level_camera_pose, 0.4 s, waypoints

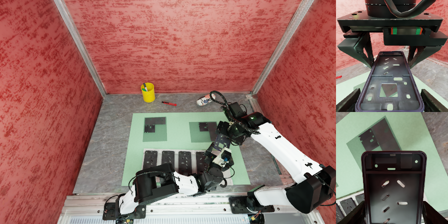R 279 699 382, -4 95 30, 88 17 -44, 74. L 245 711 318, 44 1 90, 88 17 -43, 85. Camera 883, -1 79 61, 100 2 0
R570675346496595530588517456074 L561678329544501590588517457085

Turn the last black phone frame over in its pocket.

R570675346496595530588517456067 L561678329544501590589517457064
